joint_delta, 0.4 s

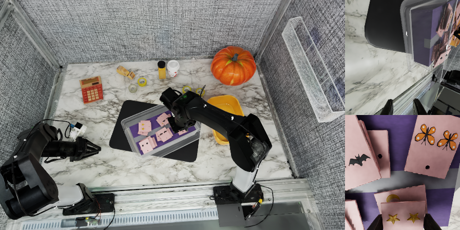R joints 40 104 80 -59 5 18, 286 -88 84, 13 0 -99, 35 -94 5, 43. L joints 26 83 46 -73 47 25, 194 266 101, 12 -76 -64, 12 -63 77, 24. Camera -87 -25 889, 47 -3 -88, -6 -100 0

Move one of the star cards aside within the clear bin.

R500500500500500500515 L500500500500500500501
